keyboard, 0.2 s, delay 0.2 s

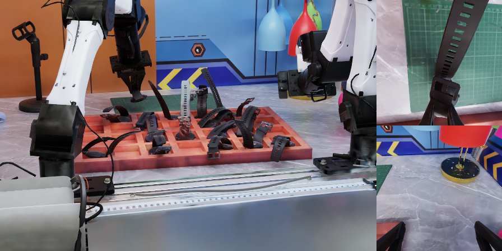R 289 389 1545, -5 40 92, 100 -4 7, 96. L -142 399 1585, 7 94 34, 97 -14 18, 19. Camera 471, 0 30 95, 100 0 0

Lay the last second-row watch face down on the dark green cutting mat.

L> f6 x5
